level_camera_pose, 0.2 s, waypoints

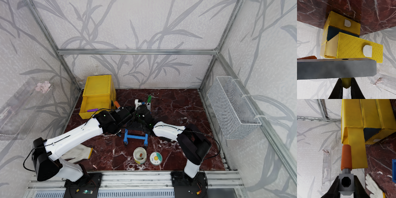R -159 668 462, -84 14 53, 16 99 -2, 22. L -238 649 409, -46 53 71, -79 12 -60, 14. Camera 903, 1 77 64, 100 -1 0
R460667365416514553516599498022 L440662352454553571421512440014

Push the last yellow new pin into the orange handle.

R460667365416515553516599498015 L441663353455553572421513440007
